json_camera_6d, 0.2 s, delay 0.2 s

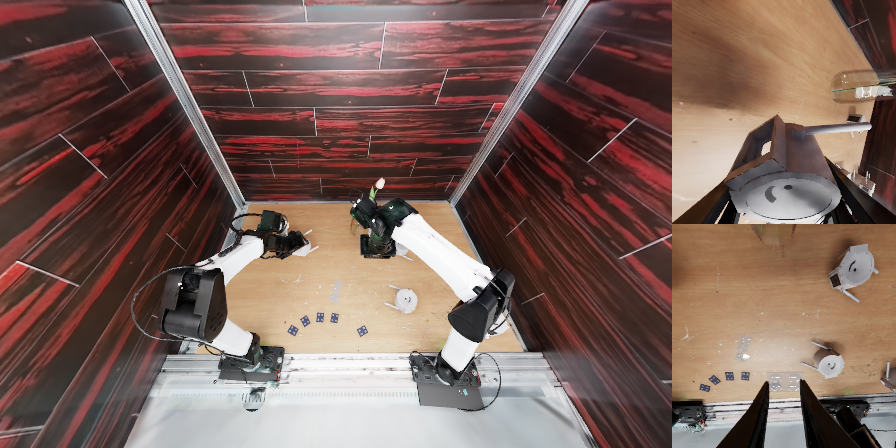R 125 103 666, 3 49 87, 100 3 -5, 32. L -145 91 808, 46 19 87, 80 -51 -32, 72. Camera 795, -1 -63 -78
{"right": {"position": [0.125, 0.103, 0.666], "rotation": [0.045, -0.871, 0.490, 0.999, 0.025, -0.046], "gripper": 0.032}, "left": {"position": [-0.145, 0.091, 0.808], "rotation": [-0.386, -0.837, 0.387, 0.798, -0.514, -0.315], "gripper": 0.072}}

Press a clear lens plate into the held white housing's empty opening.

{"right": {"position": [0.131, 0.097, 0.663], "rotation": [0.044, -0.887, 0.461, 0.999, 0.030, -0.038], "gripper": 0.025}, "left": {"position": [-0.097, 0.077, 0.787], "rotation": [-0.118, -0.986, 0.118, 0.775, -0.166, -0.609], "gripper": 0.031}}
